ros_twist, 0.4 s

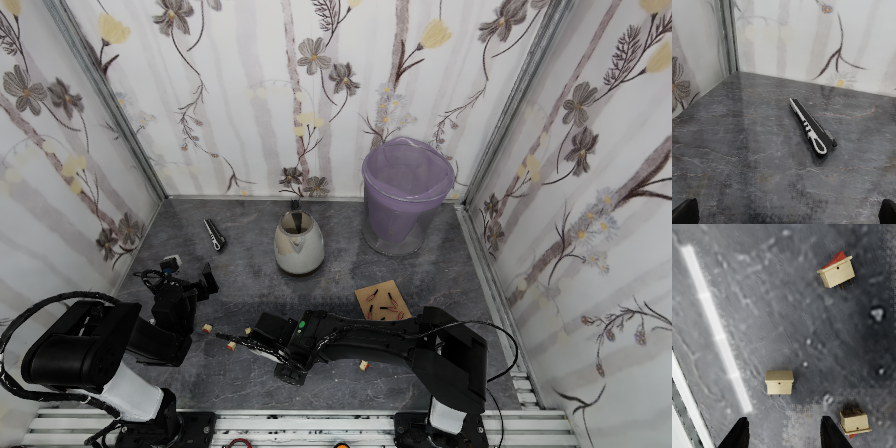R 123 35 71, 7 21 -97, 96 -29 0, 39. L 357 335 111, 95 25 -20, 26 -96 6, 96. Camera -114 -52 864, 65 -2 -76, 0 -100 2

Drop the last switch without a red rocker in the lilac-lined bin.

right_twist: {linear: {x: 0.000, y: -0.001, z: 0.000}, angular: {x: 0.00, y: 0.00, z: 0.00}}
right_gripper: {position: 0.040}
left_twist: {linear: {x: 0.000, y: 0.000, z: 0.000}, angular: {x: 0.00, y: 0.00, z: 0.00}}
left_gripper: {position: 0.096}
